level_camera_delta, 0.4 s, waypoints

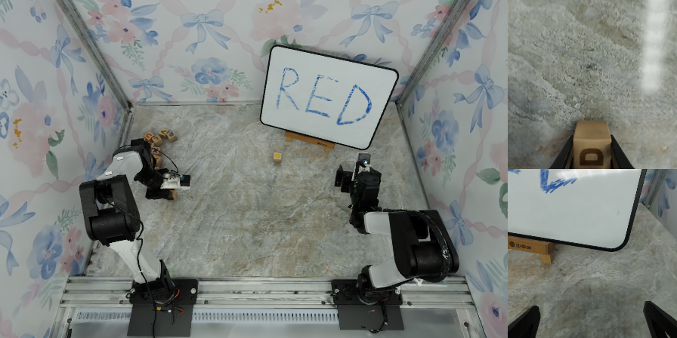R 329 892 486, 15 41 90, 99 -8 -13, 93. L -312 940 422, 27 96 -2, -1 -2 -100, 29. Camera 972, -2 88 48, 100 2 0

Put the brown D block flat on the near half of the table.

R500500500 L499502501501500501519
